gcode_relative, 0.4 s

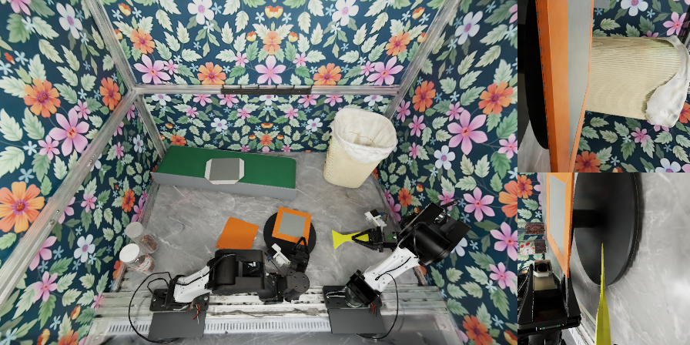R 175 -340 109, 23 88 -42, 1 -44 -90, 7. L 167 -138 95, 94 -34 -4, 6 5 100, 45. Camera -146 42 898, 64 -2 -77, -2 -100 1

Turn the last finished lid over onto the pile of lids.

T1 G91 G1 X0.1 Y1.0 Z0.1 A0.0 B0.0 C-0.1 S0.0
T2 G91 G1 X0.3 Y0.5 Z-0.1 A-0.1 B-0.1 C0.1 S45.2
